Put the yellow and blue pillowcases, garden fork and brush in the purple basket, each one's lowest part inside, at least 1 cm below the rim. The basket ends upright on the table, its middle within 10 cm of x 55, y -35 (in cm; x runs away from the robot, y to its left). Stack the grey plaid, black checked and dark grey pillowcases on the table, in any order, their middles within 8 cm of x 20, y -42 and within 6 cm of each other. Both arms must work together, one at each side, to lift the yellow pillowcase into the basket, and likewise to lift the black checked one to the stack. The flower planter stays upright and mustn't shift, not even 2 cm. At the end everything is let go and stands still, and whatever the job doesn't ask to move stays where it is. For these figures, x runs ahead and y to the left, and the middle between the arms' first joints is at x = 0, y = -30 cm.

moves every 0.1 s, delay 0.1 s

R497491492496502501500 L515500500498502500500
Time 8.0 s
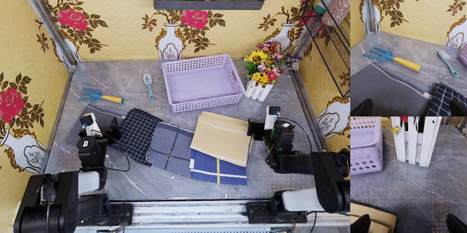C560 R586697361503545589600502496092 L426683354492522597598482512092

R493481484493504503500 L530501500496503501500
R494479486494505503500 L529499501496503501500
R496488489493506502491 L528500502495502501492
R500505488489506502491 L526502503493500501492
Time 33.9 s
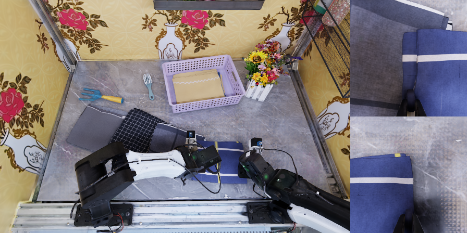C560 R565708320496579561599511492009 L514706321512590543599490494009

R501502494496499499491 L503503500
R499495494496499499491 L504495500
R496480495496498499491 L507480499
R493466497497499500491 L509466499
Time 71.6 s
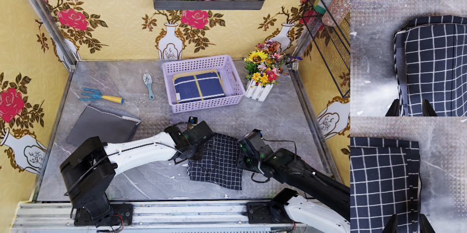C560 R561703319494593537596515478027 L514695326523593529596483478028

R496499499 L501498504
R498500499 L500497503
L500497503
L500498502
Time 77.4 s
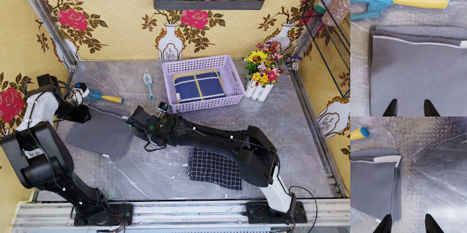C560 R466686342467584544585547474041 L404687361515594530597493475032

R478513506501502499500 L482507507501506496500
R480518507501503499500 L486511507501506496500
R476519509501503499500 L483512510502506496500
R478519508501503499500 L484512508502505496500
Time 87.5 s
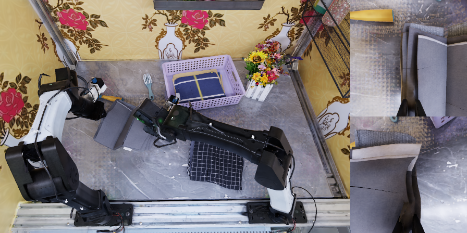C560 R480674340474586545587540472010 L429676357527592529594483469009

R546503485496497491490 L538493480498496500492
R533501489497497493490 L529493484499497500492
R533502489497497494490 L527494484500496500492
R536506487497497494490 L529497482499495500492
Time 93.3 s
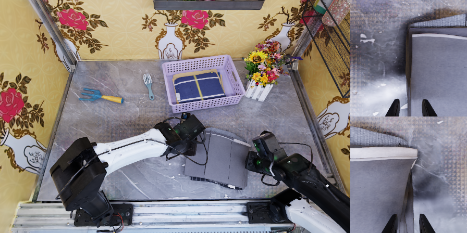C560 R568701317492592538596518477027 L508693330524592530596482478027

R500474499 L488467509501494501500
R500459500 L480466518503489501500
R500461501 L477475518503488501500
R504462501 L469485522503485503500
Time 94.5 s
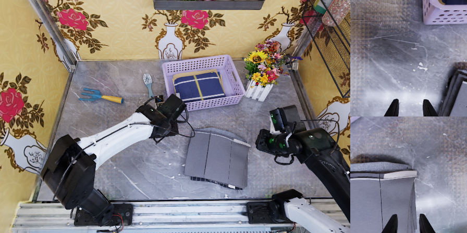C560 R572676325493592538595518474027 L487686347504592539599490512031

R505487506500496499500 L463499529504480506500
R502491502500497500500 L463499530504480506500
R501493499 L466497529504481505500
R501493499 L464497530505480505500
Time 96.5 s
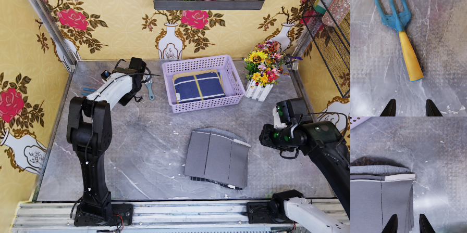C560 R574672327492593537596517477027 L436691389453582531553498585037

L464499515501482507500
L470499509500485507500
L474500505499487506500
L478502503499489506500
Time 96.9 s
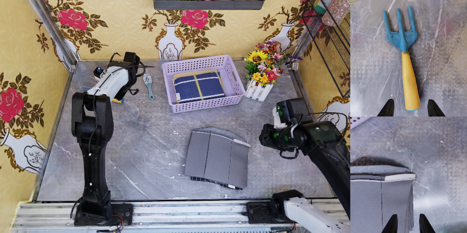C560 R574672327492593537596517477027 L427692396446580526539497592041

L479503502499490506500
L480503501498491506500
L482502500498492505500
L483501501499493505500
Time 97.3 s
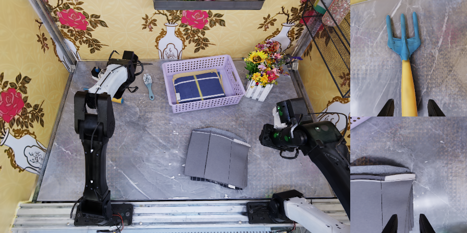C560 R574672327492593537596517477027 L424694398443579522533497594041

L483501500499493505500
L483501500499493505500
L484501500499494505500
L486500498498495504500
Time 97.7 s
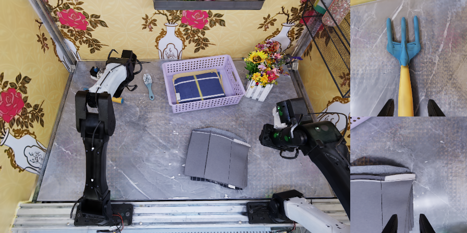C560 R574672327492593537596517477027 L421695400442579521529497596041

L488499496498496504500
L490498496498496504500
L491499496498497504500
L491499496498497504500
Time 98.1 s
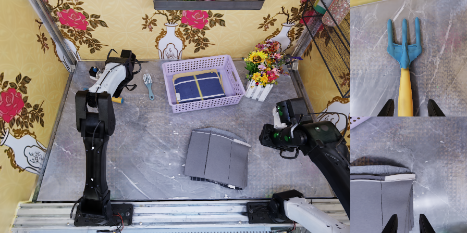C560 R574672327492593537596517477027 L421695400441578520528497596041

L491499496498497504500
L492499497498497504500
L494499497499498503500
L496499498
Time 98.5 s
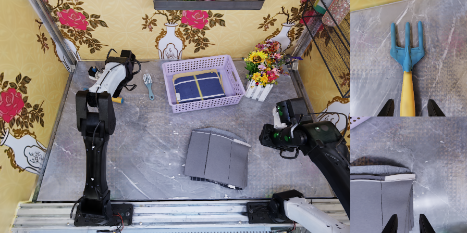C560 R574672327492593537596517477027 L419695399439577518526499597041

L499500498
hold
hold
hold
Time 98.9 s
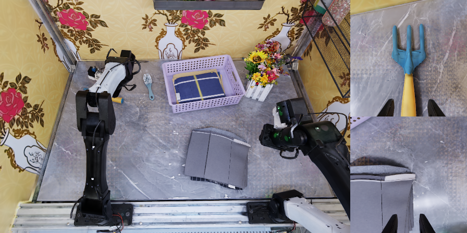C560 R574672327492593537596517477027 L418694399437576517525499597041

L500505499
L499508500
L498516501
L496524503
L496529504
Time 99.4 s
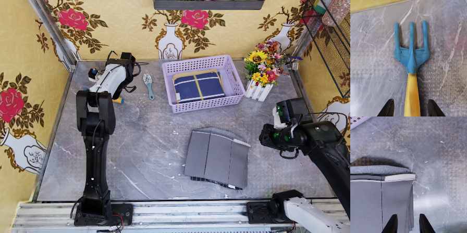C560 R574672327492592537596517477027 L418698398437576515525501597041

L496529507
L498526509503500499491
L500524508502501499491
L501518507502501499492
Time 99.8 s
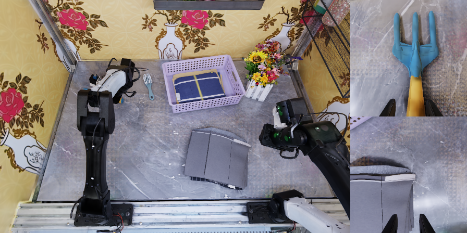C560 R574672327492592537596517477027 L416706398437576515524501597035

L501514505
L501509505501501499469
L501508504501501499470
L501507503500501499478
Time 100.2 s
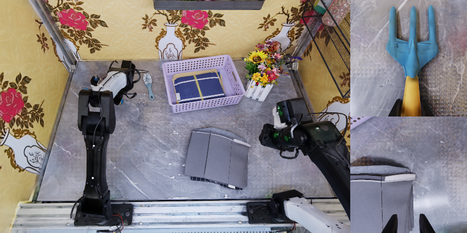C560 R574672327492592537596517477027 L416708399437576516524499597022

L501507503500501499478
L501507502500501499478
L502499502
L503490500
L506472498
L510454496
L515436494
L518422494503501499490
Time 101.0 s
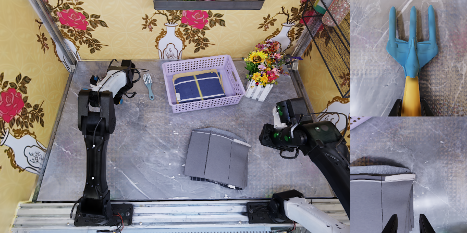C560 R574672327492592537596517477027 L416706397437576513524503597022

L516431495504501499490
L516438494504501499490
L513449492
L510461493
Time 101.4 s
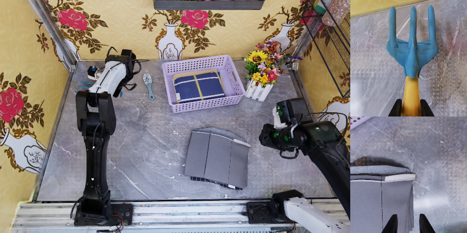C560 R574672327492592537596517477027 L419692397437576514524502597022

L508468495503501499490
L507474497503501499490
L507475498504501499490
L507475499505501499490
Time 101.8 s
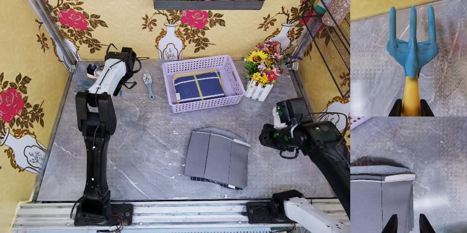C560 R574672327492592537596517477027 L419689396437577512524504597022

L507475500505501499490
L507476501505501499490
L505482501504500499490
L503491501
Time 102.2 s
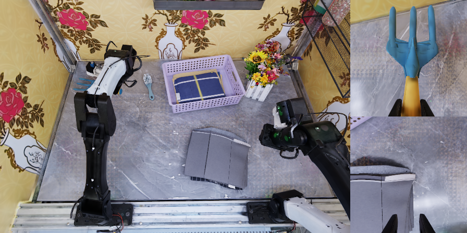C560 R574672327492592537596517477027 L421684395437576515525501597022

hold
L500503500
L500503500
L500503501
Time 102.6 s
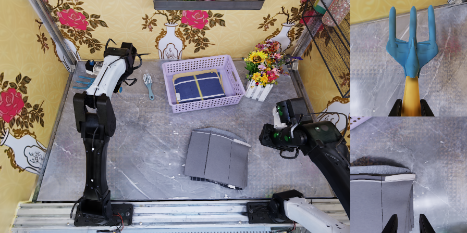C560 R574672327492592537596517477027 L421682395437576516524499597022

L500503501
L500503501
L500503501
L500503501
L500503501
L500503501
L504502502500503500490
L509501502500506500490
L521498504501513501490
L533495504501519501490
L542487506503524501490
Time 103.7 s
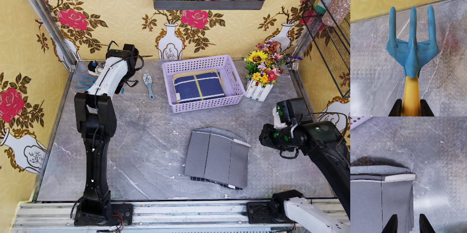C560 R574672327492592537596517477027 L424684395438576519530501595022

L545480510505527500490
L544480511505528501490
L543483512505528501490
L543486512504528501490
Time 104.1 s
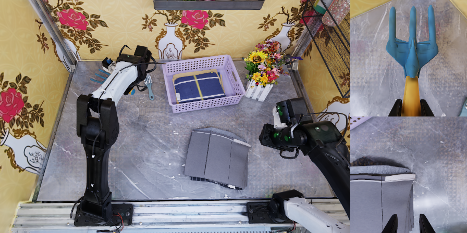C560 R574672327492592537596517477027 L439680396445576535553499585022

L544488512504528501490
L545488513504529501490
L546488512505529501490
L547489512506529501490
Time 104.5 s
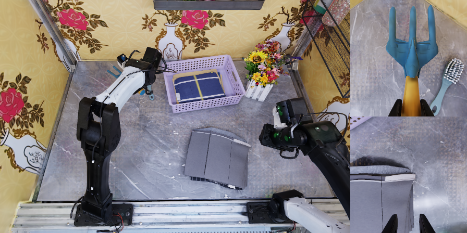C560 R574672327492592537596517477027 L452679398456575549574500567022

L548490512506529500490
L549489513506529500490
L549489514507529499490
L550488513507530499490
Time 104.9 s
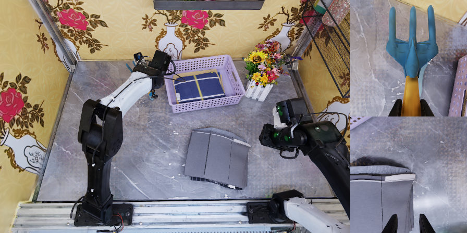C560 R574672327492592537596517477027 L466679399470575560590500544022

L550488512507530499490
L551486512508530499490
L552486512508530498490
L553487511507531498490
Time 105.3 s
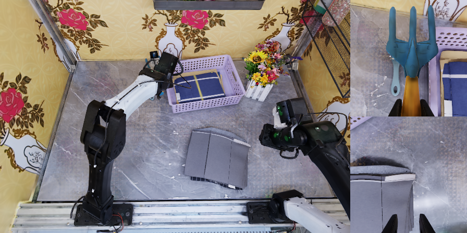C560 R574672327492592537596517477027 L480679401488574567598500518022

L553489511507531499490
L555490512507531499490
L557491514508531498490
L559493515508531498490
